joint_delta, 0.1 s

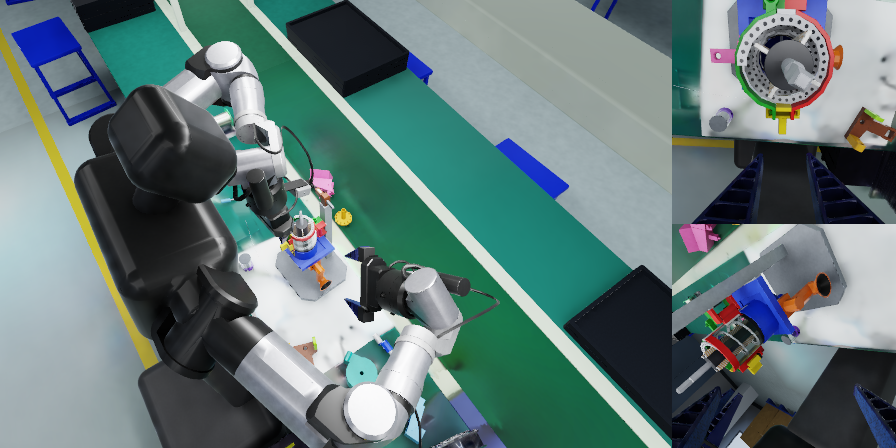R joints -44 -81 42 -99 -131 71 -52, 298 -178 277, -10 71 -70, -44 -66 -61, 103. L joints -99 41 -72 -129 91 86 -29, 217 13 282, 10 -2 -100, 12 -99 3, 35. Camera 26 -536 1228, 29 45 -84, 83 -55 0

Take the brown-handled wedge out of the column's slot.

R488499518514526501536501 L505529525512526490503501
